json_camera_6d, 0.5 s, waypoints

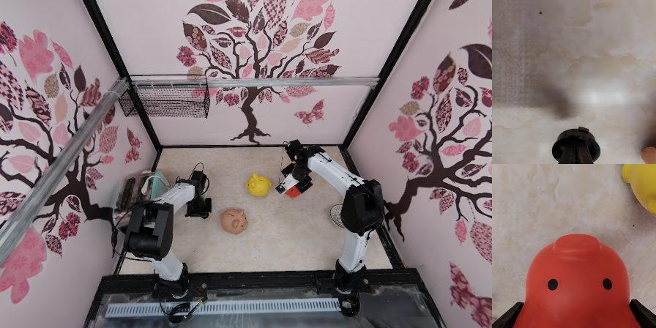R 220 90 910, 0 50 87, -61 -69 40, 83. L -190 231 908, 9 60 79, 99 -12 -2, 1. Camera 883, 0 -65 -76
{"right": {"position": [0.220, 0.090, 0.910], "rotation": [-0.796, 0.525, -0.302, -0.605, -0.689, 0.398], "gripper": 0.083}, "left": {"position": [-0.190, 0.231, 0.908], "rotation": [-0.084, -0.787, 0.611, 0.993, -0.120, -0.019], "gripper": 0.001}}

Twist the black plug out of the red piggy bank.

{"right": {"position": [0.224, 0.107, 0.924], "rotation": [-0.779, 0.574, -0.252, -0.613, -0.614, 0.497], "gripper": 0.042}, "left": {"position": [-0.203, 0.258, 0.919], "rotation": [-0.035, -0.756, 0.654, 0.999, -0.027, 0.022], "gripper": 0.000}}
